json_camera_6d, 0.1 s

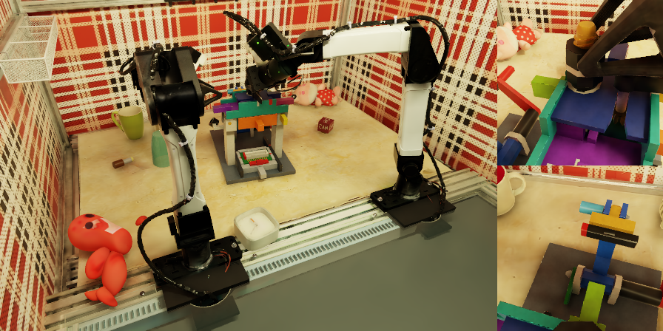R 14 -240 986, -41 2 91, 86 -32 40, 33. L -98 -205 947, 85 -10 52, 50 51 -70, 50. Camera 640, 0 -82 -58
{"right": {"position": [0.014, -0.240, 0.986], "rotation": [-0.298, -0.947, -0.119, 0.860, -0.321, 0.396], "gripper": 0.033}, "left": {"position": [-0.098, -0.205, 0.947], "rotation": [0.194, -0.856, -0.480, 0.497, 0.508, -0.704], "gripper": 0.050}}

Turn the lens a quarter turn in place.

{"right": {"position": [0.013, -0.236, 0.989], "rotation": [-0.203, -0.976, -0.079, 0.944, -0.216, 0.248], "gripper": 0.000}, "left": {"position": [-0.098, -0.205, 0.947], "rotation": [0.194, -0.856, -0.480, 0.496, 0.508, -0.704], "gripper": 0.050}}
